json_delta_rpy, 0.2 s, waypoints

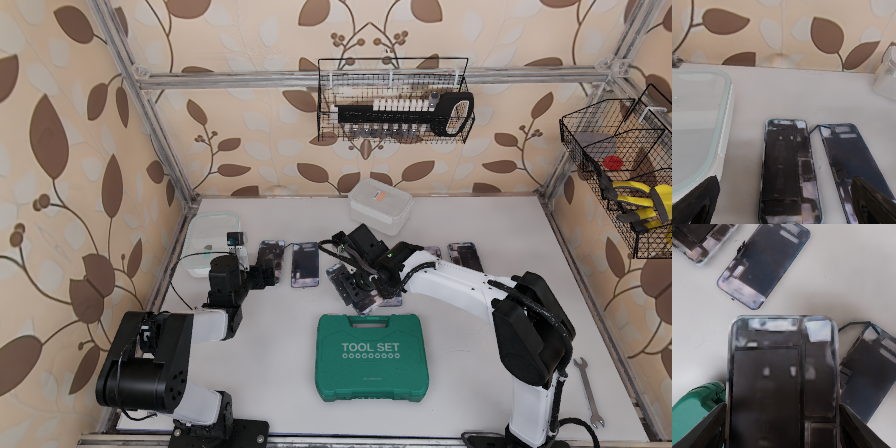R 323 39 111, 39 32 -86, 64 -77 0, 77. L 381 299 107, 92 -2 -40, 1 -100 9, 92. Camera -176 18 893, 66 7 -75, 7 -100 -4

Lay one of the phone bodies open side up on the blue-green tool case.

{"right": {"position": {"x": -44.6, "y": 1.2, "z": 29.1}, "rotation": {"roll": 0.5, "pitch": -4.6, "yaw": 24.5}, "grip": 0.60}, "left": {"position": {"x": 0.0, "y": 0.0, "z": 0.1}}}
